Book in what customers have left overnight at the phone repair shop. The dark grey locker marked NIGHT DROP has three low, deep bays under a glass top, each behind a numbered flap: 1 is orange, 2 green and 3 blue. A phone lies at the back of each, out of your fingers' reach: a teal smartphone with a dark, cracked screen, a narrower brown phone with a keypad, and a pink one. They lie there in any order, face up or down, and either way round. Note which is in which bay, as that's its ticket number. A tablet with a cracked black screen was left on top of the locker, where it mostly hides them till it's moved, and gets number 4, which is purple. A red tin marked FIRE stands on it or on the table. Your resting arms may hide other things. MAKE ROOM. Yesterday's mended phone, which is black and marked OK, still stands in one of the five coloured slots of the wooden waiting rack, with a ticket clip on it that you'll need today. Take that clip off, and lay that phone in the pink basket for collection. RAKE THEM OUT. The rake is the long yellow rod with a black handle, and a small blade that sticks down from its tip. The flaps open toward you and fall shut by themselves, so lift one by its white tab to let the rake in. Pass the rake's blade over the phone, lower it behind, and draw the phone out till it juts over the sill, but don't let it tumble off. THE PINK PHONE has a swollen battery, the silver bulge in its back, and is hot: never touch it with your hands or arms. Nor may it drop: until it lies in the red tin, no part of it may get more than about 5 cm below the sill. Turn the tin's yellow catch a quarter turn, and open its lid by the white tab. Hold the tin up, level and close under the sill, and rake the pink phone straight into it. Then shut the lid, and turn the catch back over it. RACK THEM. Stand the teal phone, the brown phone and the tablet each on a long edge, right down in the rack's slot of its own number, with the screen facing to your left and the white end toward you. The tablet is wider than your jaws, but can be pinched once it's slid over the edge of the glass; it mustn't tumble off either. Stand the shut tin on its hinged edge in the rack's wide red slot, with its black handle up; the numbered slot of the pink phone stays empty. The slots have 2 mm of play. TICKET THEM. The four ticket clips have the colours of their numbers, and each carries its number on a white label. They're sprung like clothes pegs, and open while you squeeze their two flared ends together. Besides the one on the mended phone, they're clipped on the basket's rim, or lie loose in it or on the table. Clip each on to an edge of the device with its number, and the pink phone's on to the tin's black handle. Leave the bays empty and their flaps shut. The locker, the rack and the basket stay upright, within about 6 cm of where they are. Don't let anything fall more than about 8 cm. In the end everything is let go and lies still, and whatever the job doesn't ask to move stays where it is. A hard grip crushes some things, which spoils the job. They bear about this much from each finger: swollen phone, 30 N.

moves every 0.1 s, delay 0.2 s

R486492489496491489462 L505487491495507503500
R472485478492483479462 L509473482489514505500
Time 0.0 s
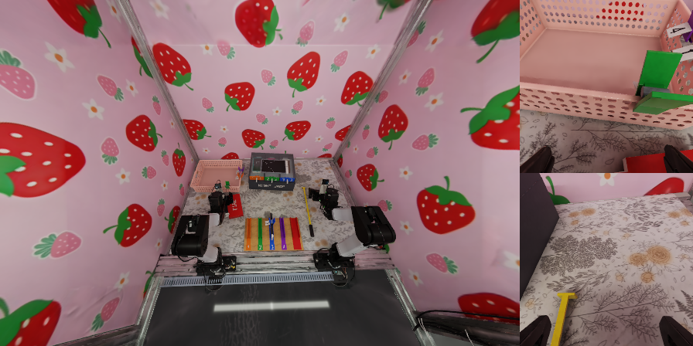C551 R598706387499544590600509497094 L442707378490550586599499512094

R460478469490475470479 L514459476486520507500
R457478465489472465500 L516453475485523507500
R462487464487472461500 L518464468480526506500
R465494462485472459500 L519477460476527506500
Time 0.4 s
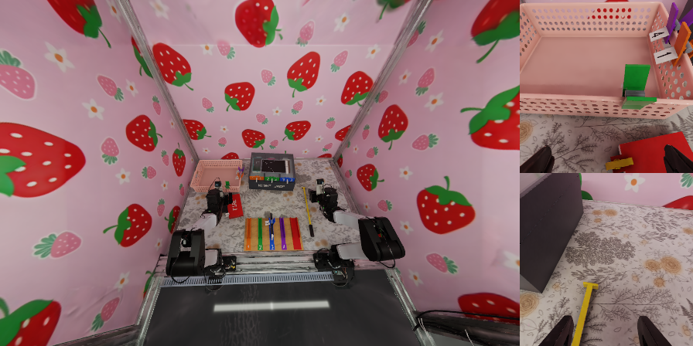C551 R586696380489547588598489518056 L444692375498554584600505499094

R468498460486471458500 L520479457476528504500
R470498460488471458500 L522474456478529502500
R472500461490470458500 L521474459482527500500
R473501462491470459500 L520476461485524499500
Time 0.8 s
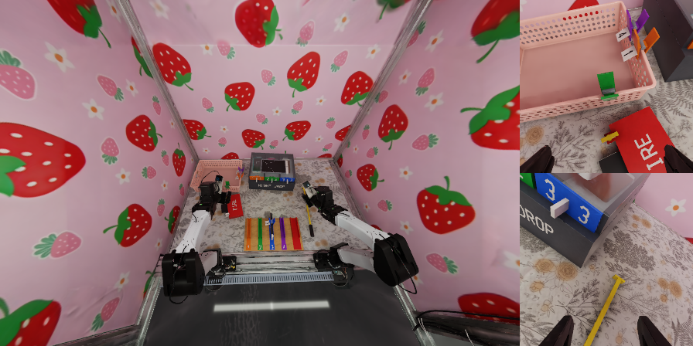C551 R572691370481558579577459549056 L448681367513568572597508475094

R474503464494470459500 L518483466488520498500
R475503465496469460500 L515487472491516497500
R476504466498468460500 L511490480494511497500
R476504469499468460500 L509492486496508498500
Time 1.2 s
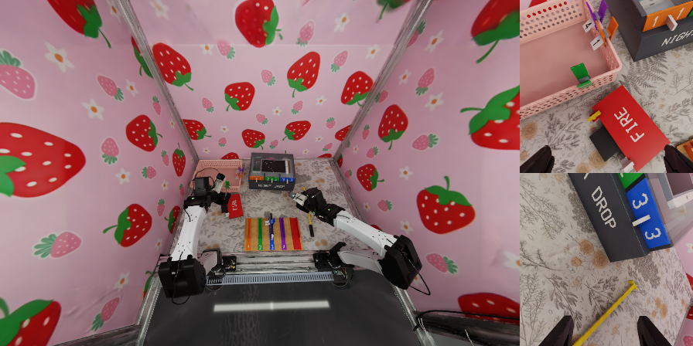C551 R559690358479568570537439571056 L452674359525576560590504457094

R476504470501468461500 L507493491498506498500
R476503471502468461500 L505492495500504498500
R477502472504468462500 L504492497501503498500
R477501473505467462500 L503492498501503499500
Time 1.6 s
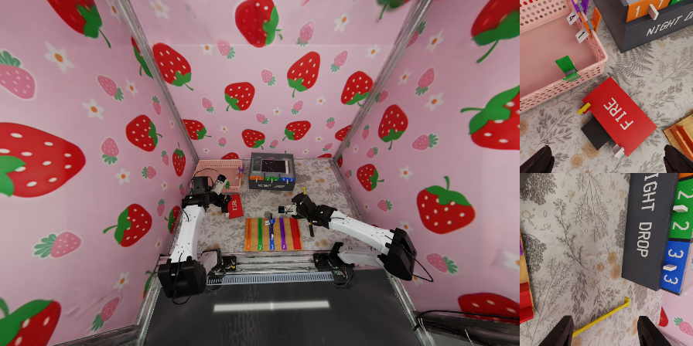C551 R548691348479575563488434574056 L453674356529578556588502453094

R478501474507467463500 L503492499501502499500
R478500475508467463500 L502492499
R478500475508466463500 L502495499
R477499476509466463500 L501498499
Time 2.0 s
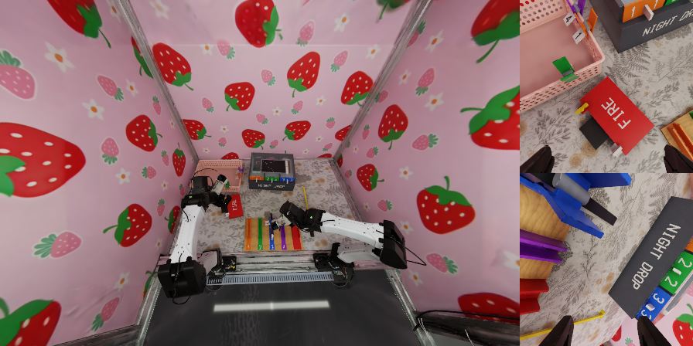C551 R536691339481577561443441557056 L454673356530577556587501452094

R478498476510465463500
R478499476511465462500
R483499479511468465500
R486499483510472468500
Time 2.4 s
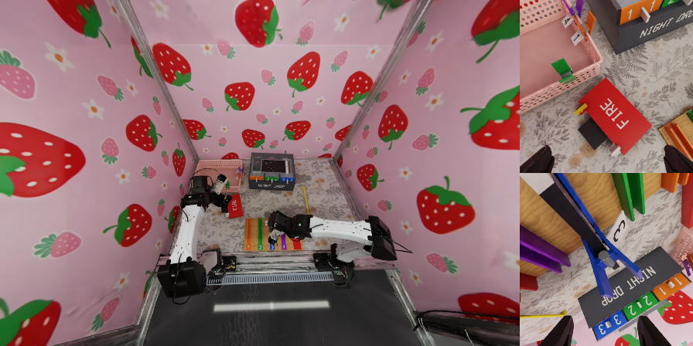C551 R525691330482577561413459526056 L454673356531577556587501451094

R494499489509479474500
R498498493508484479500
R503499496506489483500
R505499498505493486500
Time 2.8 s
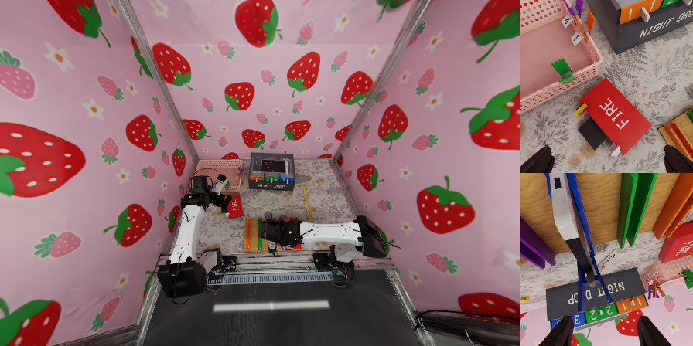C551 R518691324482575563403476500056 L454673356531577556587501451094

R506499500504496489500
R506500500503497491500
R507500500503498492500
R507500500502498493500
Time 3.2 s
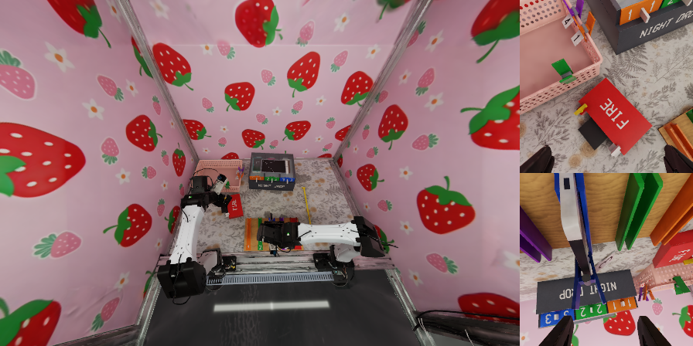C551 R517691324482575564402482495056 L454672356531577556587501451094

R507500500502499493500
R507500500502499493500
R506500500502499494500
R504500500502499496500
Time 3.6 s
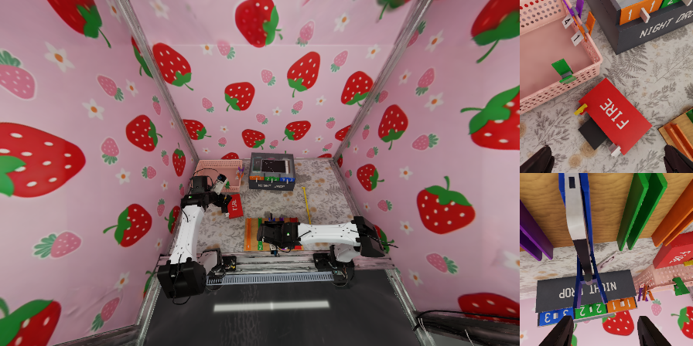C551 R518691324484575564401484494056 L454672356531577556587501451094

R503500501
hold
hold
hold
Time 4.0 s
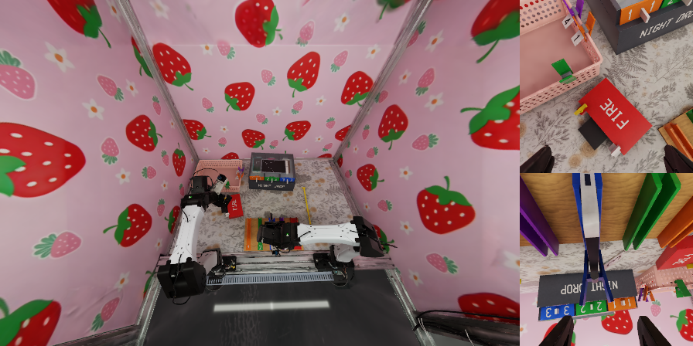C551 R519691324486574565401488492056 L454672356531577556587501451094

hold
R503509508500503496500
R506517516500506492500
R506521520500508491500
R507520522500508492500
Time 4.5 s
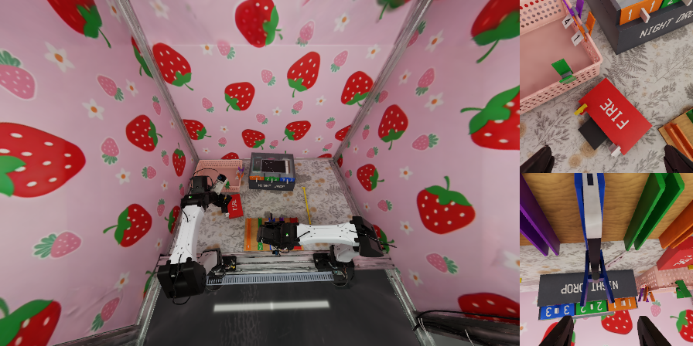C551 R519693325489575566401492493056 L454672356531577556587501451094

R505511516500506496500
R503505510500505499500
R502500506500503501500
R502499505
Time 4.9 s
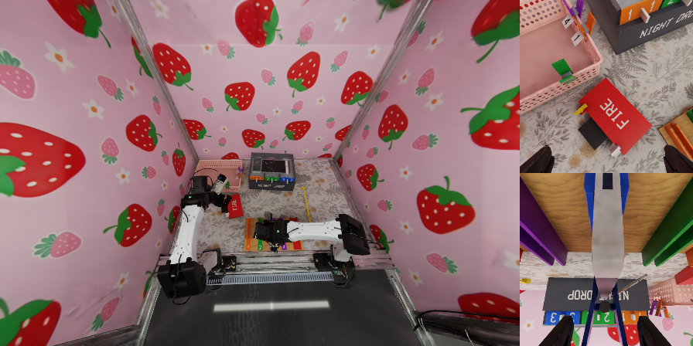C551 R520699329499575566400500499056 L454672356531577556587501451094

R503499504
R503499504
R503499504500503501460
R503499504500503501460
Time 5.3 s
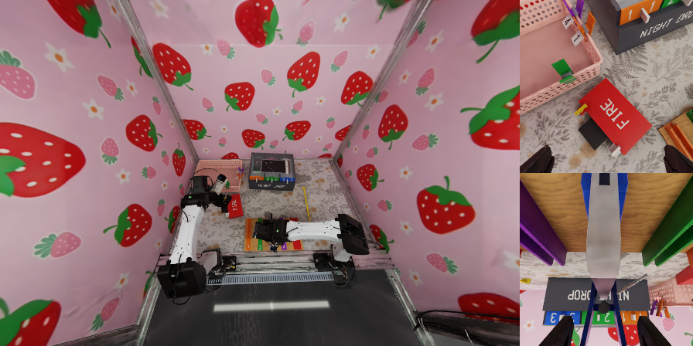C551 R520699330499575566400499499056 L454672356531577556587501451094

R502499503500502501476
R501499502500501500492
R501499501500501500493
R500500500500501500493
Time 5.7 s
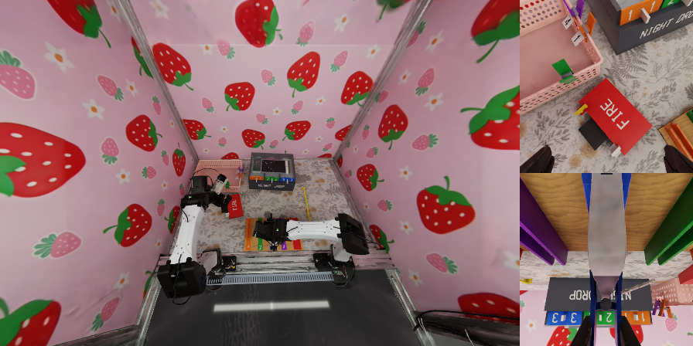C551 R521699331500575566400499500022 L454672356531577556587501451094

R500491500
R500483500
R500476500
R502473500
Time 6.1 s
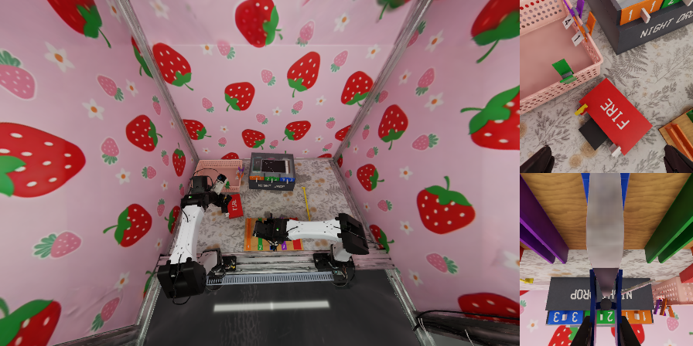C551 R520697331500575566400499501022 L454672356531577556587501451094

R504480499
R506488499
R506493499
R505494499
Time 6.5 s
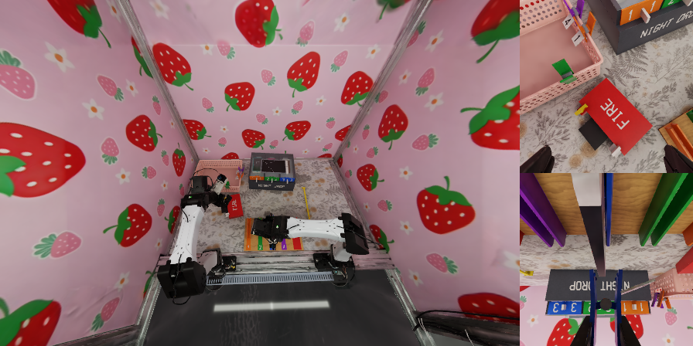C551 R519692331500575566400500501022 L454672356531577556587501451094

R503494499
R502493499
R502494500
R502496500
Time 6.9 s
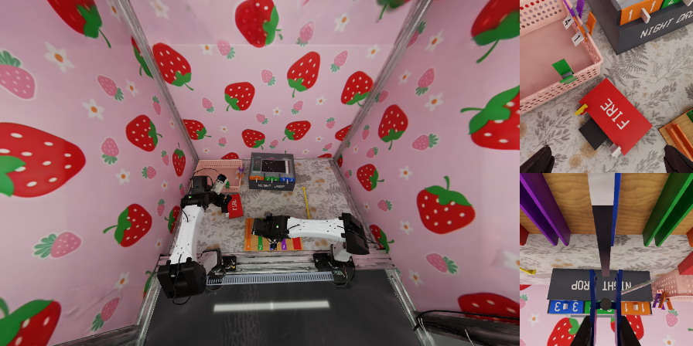C551 R520691331501575566400500501022 L454672356531577556587501451094

hold
hold
R501502500
R501502500
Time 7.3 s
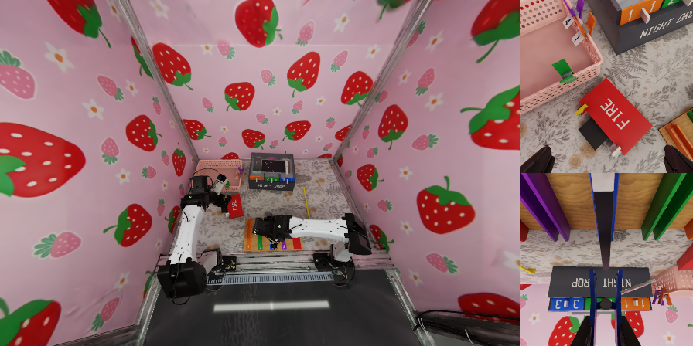C551 R520689331500575566400499501022 L454672356531577556587501451094

R501502500
R501502500
R501502500
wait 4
R511498504500512507490
R523495507501524513490
R534492510502534518490
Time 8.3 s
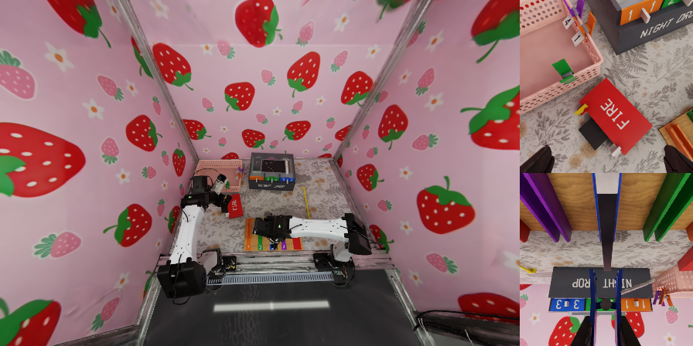C551 R521690331501575566400498503022 L454672356531577556587501451094

R538489510504539521490
R539489510505541522490
R540490510506543522490
R540491510507543522490
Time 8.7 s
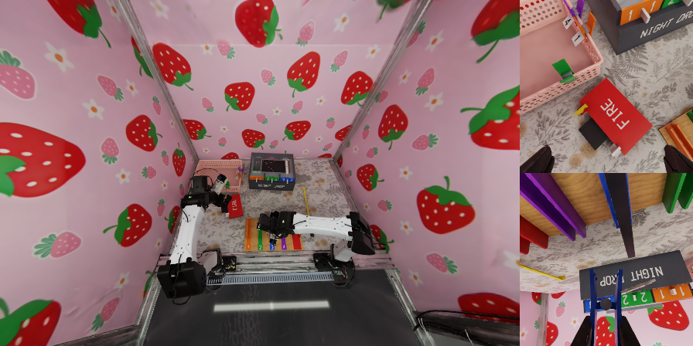C551 R531687335510575566409480536022 L454672356531577556587501451094

R540491509508543522490
R540491508510543522490
R540491508511542522490
R540492508512542522490
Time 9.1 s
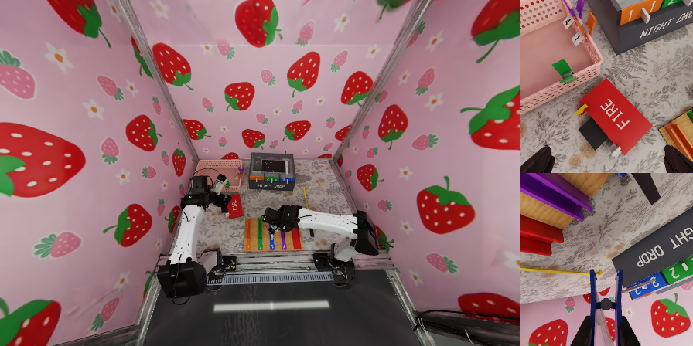C551 R543685339522574563438460568022 L454672356531577556587501451094

R540493509513542521490
R539494509514542521490
R538496509515542520490
R538497509516542520490
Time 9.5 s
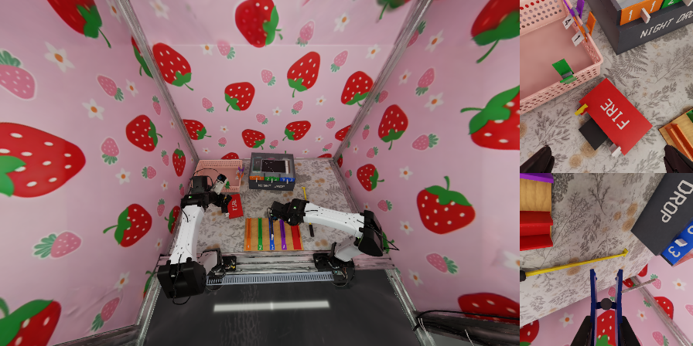C551 R556683343533573560480444580022 L454672356531577556587501451094

R537498509517541519490
R537498509519541519490
R536497509519541518490
R536497510521541517490
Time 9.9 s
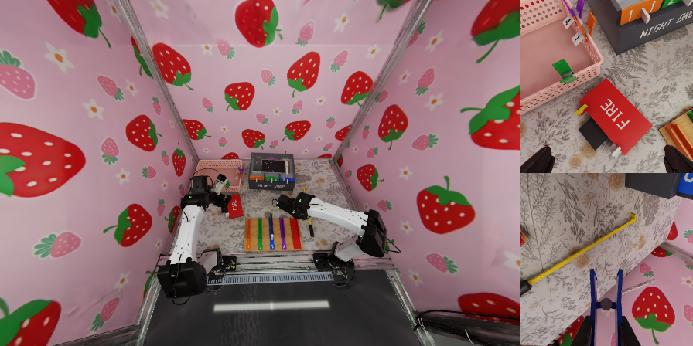C551 R568683347544572553524433570022 L454672356531577556587501451094

R535497510521541517490
R536497510522540515490
R536497510523540515490
R536497510524540513490
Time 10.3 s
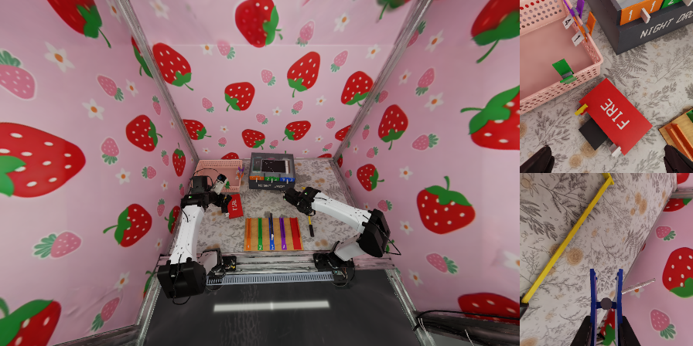C551 R580683350554571545559430540022 L454672356531577556587501451094

R535498511525540513490
R534503512526539512490
R533508513527539511490
R533517515528539509490
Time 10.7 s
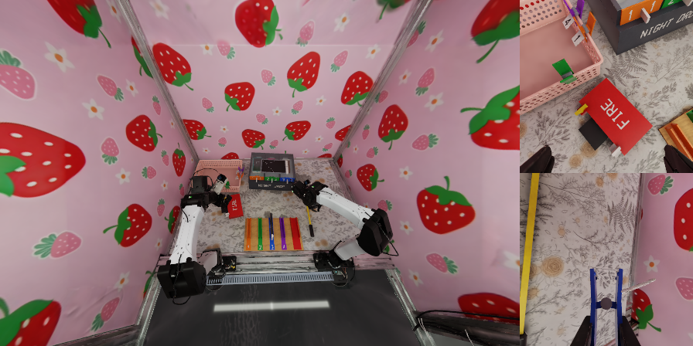C551 R592683353562570536576435497022 L454672356531577556587501451094

R532523516528539508490
R532531518528539507490
R532534519529539506490
R532535520531539505490
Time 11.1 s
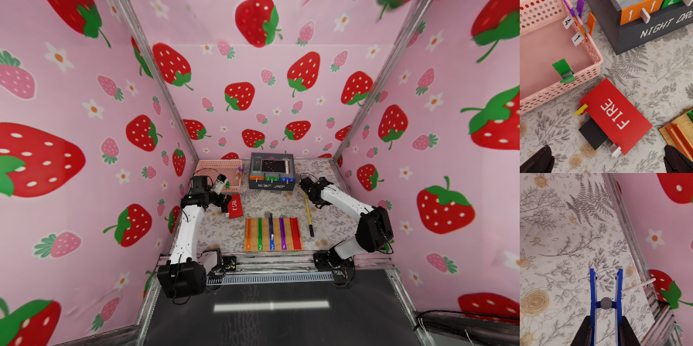C551 R604689356568569525571447453022 L454672356531577556587501451094

R532535521532538504490
R532535521533538502490
R533535521533538501490
R534537521532538499490
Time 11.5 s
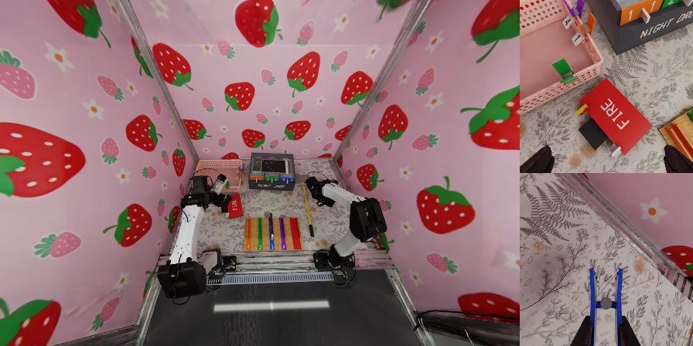C551 R616701360572568513546466418022 L454672356531577556587501451094

R535539520532538498490
R525534518526529498490
R515526518521520497490
R505520516515510497490
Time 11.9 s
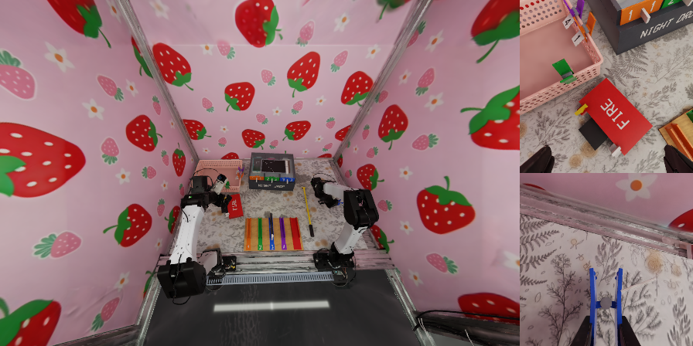C551 R627714363575566500511487401022 L454672356531577556587501451094

R501520514511505497490
R501515511507502498534
R501510507504501498534
R501506504502501498523
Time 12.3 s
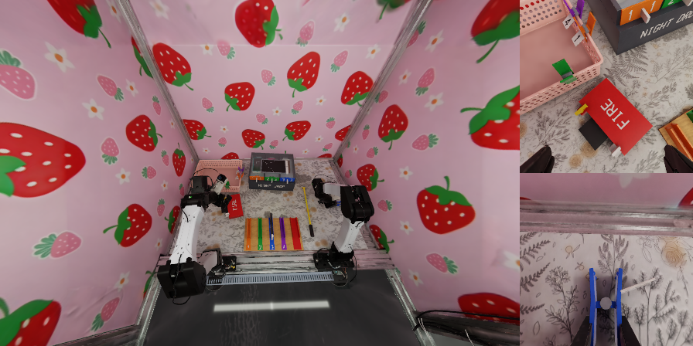C551 R628720366575566501503499400032 L454672356531577556587501451094

R500505503
R500505502
R500505501
R500504501
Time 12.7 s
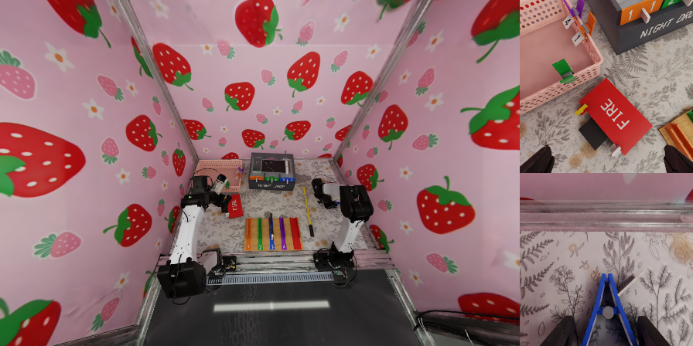C551 R628720367575566502502501400055 L454672356531577556587501451094

R491493501
R480482502
R477479502
R479480500
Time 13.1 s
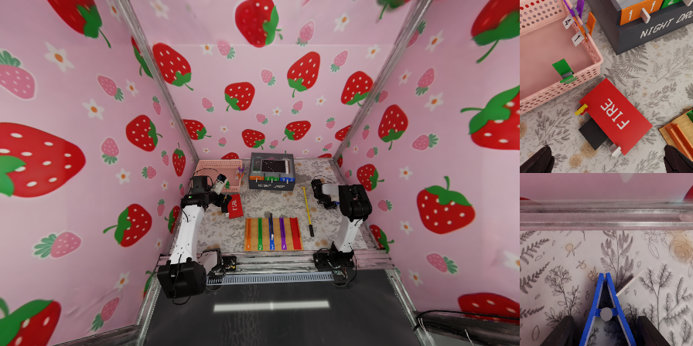C551 R627720367576565502501501400055 L454672356531577556587501451094

R488486495
R493489493
R495491495
R495492497
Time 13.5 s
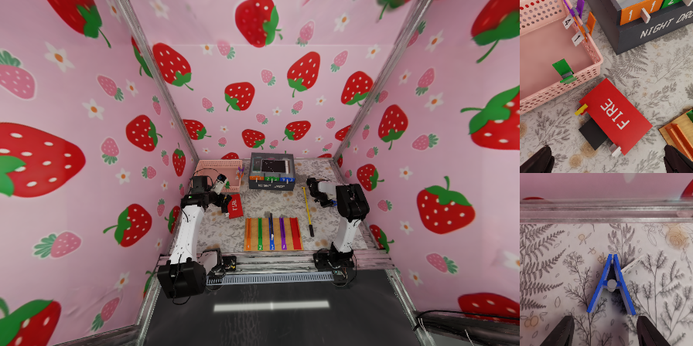C551 R622717367576565502501502400055 L454672356531577556587501451094

R496492499
R496492500
R496493500
R496493500
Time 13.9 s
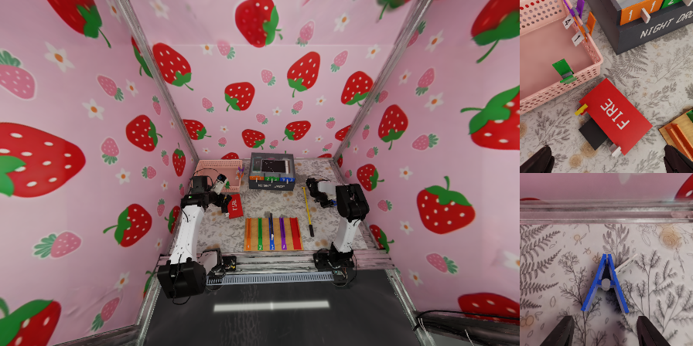C551 R622716367577564501501501400055 L454672356530577556587501451094

R497494500
R498495500
R499495500
R499497501
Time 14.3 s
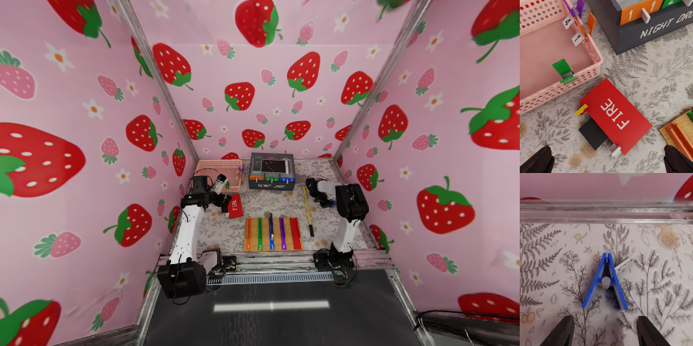C551 R621716367577564501501500400055 L454672356531577556587501451094

R499498501
hold
hold
hold
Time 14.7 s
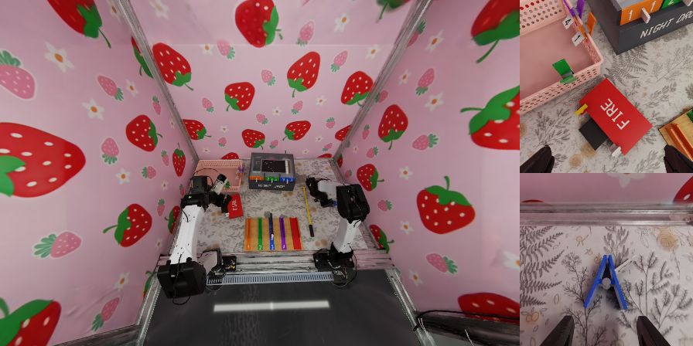C551 R621714367577564502501501400055 L454672356530577556587501451094

R493493498493493508500 L519507491492498496460
R486485496487486516500 L539515482484496492460
R481478495483478522500 L554522474477493490460
R478476495481472525500 L556527470472489490481
R478480493480467526500 L552531469470485494490
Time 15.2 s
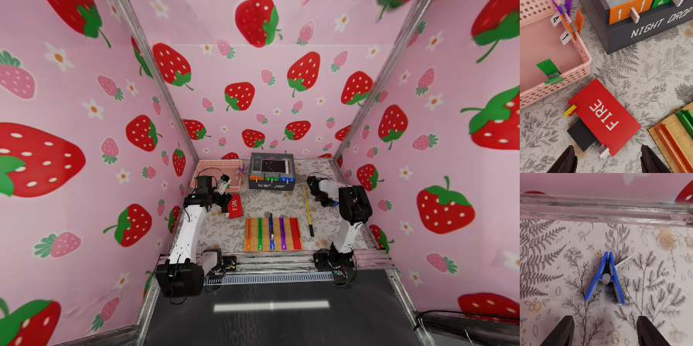C551 R618709366569572505511496401055 L464674353536579549586493450046

R477484492480464525500 L550533470469483497500
R478485492483461524500 L549532471471481501500
R477484494487458523500 L548528473473480504500
R476483496492456521500 L548527474477479507500
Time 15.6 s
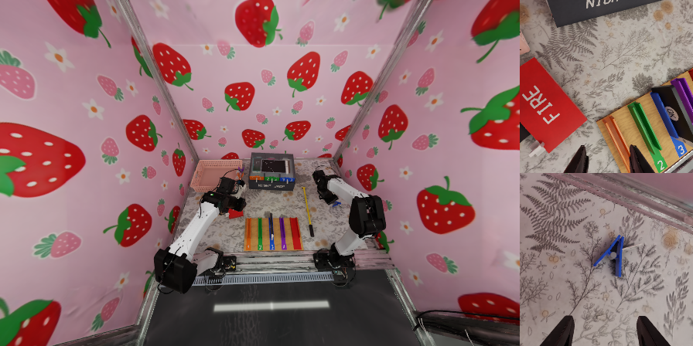C551 R612700364549586512544487411055 L484682344538588528588475460036

R475482497495454520500 L547526474479478510500
R474484498498452517500 L547527474482478512500
R474485498501451515500 L546527474485478514500
R473485498505449513500 L539525478489479514500
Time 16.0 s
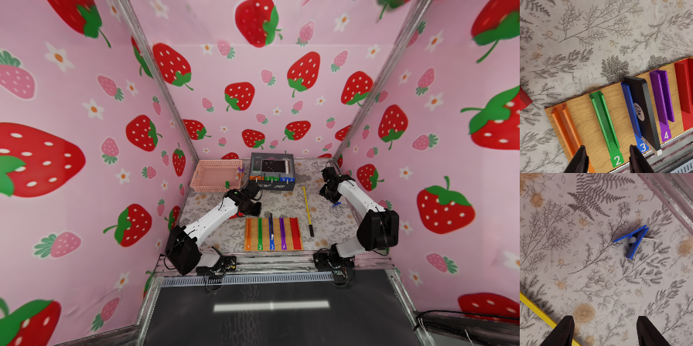C551 R606691362525594523577495437055 L504689335531594513593473476036

R472485499508449512500 L531523480492481514500
R472484501512449509500 L518518486495484512500
R472482504516449507500 L509515490497487511500
R473481506520450505500 L500512493498490510500
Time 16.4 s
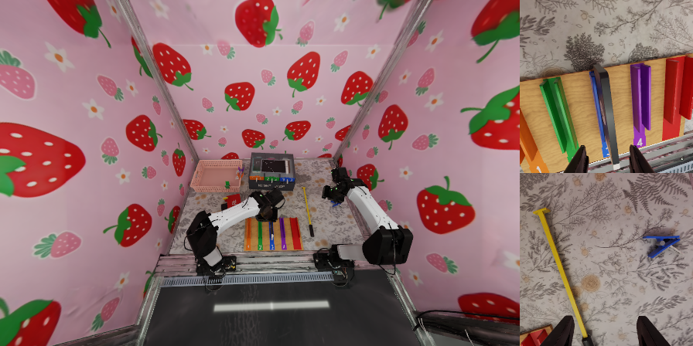C551 R601684358503594534597506477055 L520694329521597507597480491036

R473479507523450503500 L497511495498493509500
R475480509524455502500 L493510495498495508500
R477481510523460501500 L492510496498497508500
R481486512520469501500 L492509496498498507500
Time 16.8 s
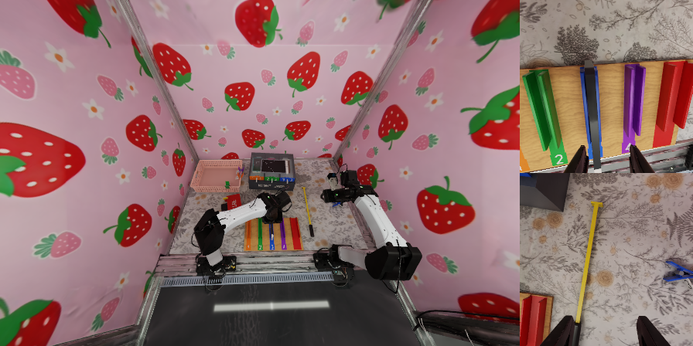C551 R595678356482587546597508522055 L523695329518598508598482498036

R485489512517476501500 L492509496499499507500
R489493512513483501500 L492509496499499507500
R492494511510488502500 L492509496499499507500
R494495511508492502500 L493508496498499506500
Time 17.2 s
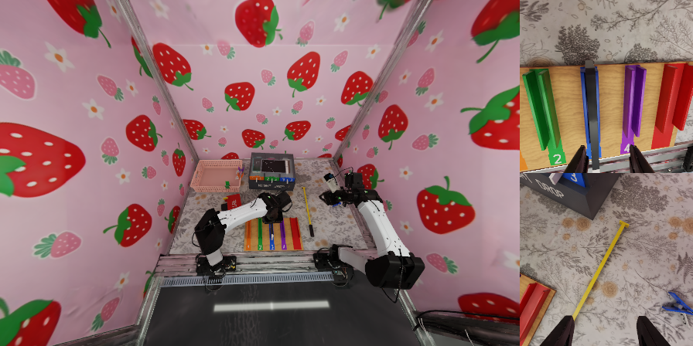C551 R591675356472581551589503545055 L522695329517598508598483499036

R495497511507494503500 L494505497499500504500
R496497511506496503500 L497502499
R496497511506496503500
R497498510505497503500
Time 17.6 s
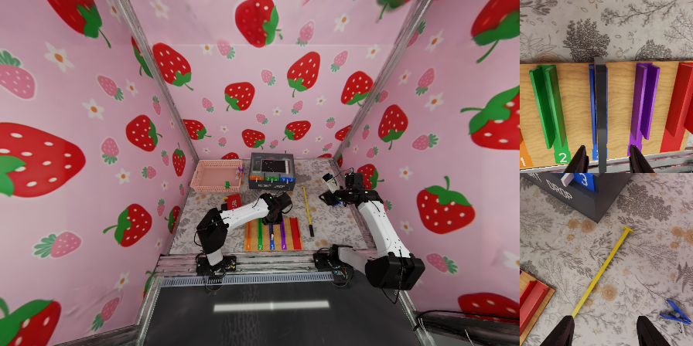C551 R591674356470580551587501550055 L521697328512599507599488500036

R497498509505497503500
R498499507503498502500
R499499505
R499500503
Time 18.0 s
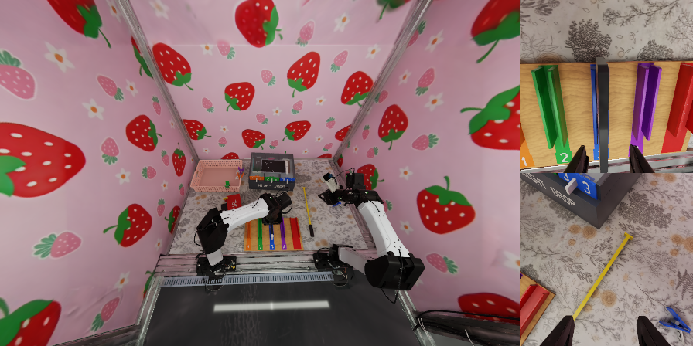C551 R590674358466577554586501552055 L521697328512599507599488500036

R500501502
hold
hold
hold
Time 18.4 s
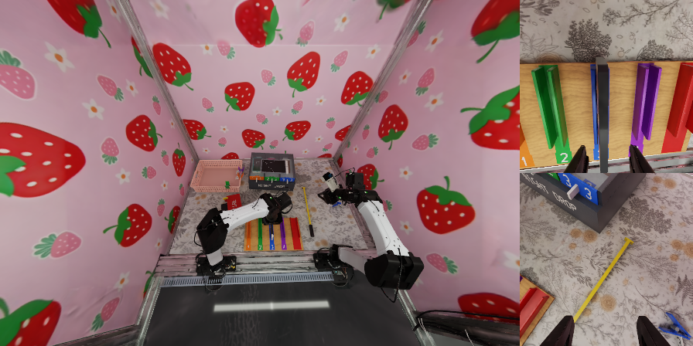C551 R589674359466577554585501553055 L521697328512599507599488500036

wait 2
L500512497497500504500
L501525495494501508500
L500532495492500510500
L499531496493500510500
L499518497495500506500
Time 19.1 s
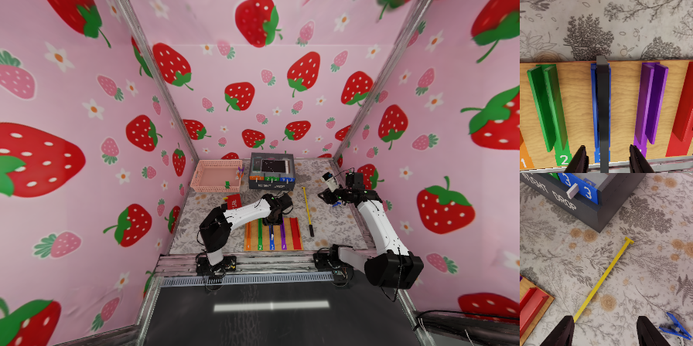C551 R589674359465577554585501553055 L521703327506600503600494499036

L500507498497500502500
L501501498
hold
hold
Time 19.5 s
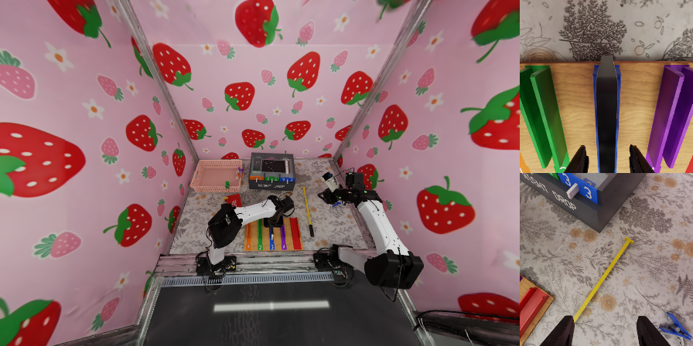C551 R589674359465577554585501553055 L521708327501600500600499499036

hold
L500500498498499500465
L500500499498499501465
L499500499499499501485
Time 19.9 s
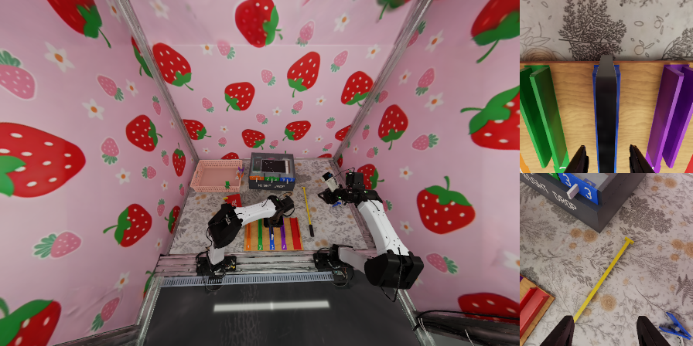C551 R590674359466577554585501553055 L521708327501600499600499499016

L500501500499500500493
L500501500500500500493
L500501500500500500493
L500492500
